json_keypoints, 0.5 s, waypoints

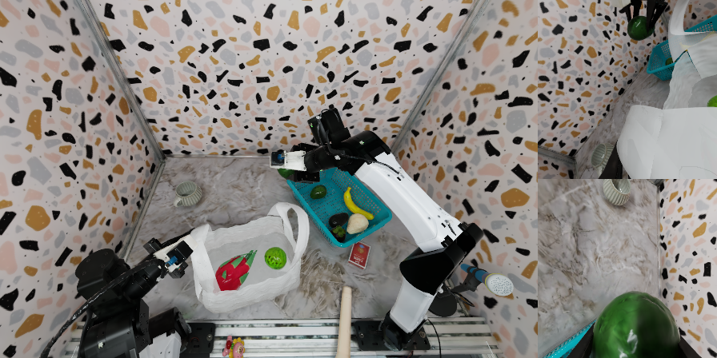R 386 -14 313, 42 53 -74, 86 1 50, 56. L 185 235 302, 82 -54 -17, -53 -61 -59, 7. Camera -54 60 794, 64 -2 -77, -1 -100 1
{"right": {"points": [334.9, -77.1, 401.8, 352.8, -14.3, 294.1, 418.8, -13.8, 332.4]}, "left": {"points": [86.0, 300.6, 322.5, 177.6, 227.2, 294.1, 191.8, 243.7, 309.9]}}

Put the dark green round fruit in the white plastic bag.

{"right": {"points": [267.7, -33.8, 453.1, 290.0, 47.5, 361.5, 345.3, 46.7, 398.4]}, "left": {"points": [85.4, 300.1, 323.2, 179.1, 229.1, 297.0, 189.6, 241.4, 308.8]}}
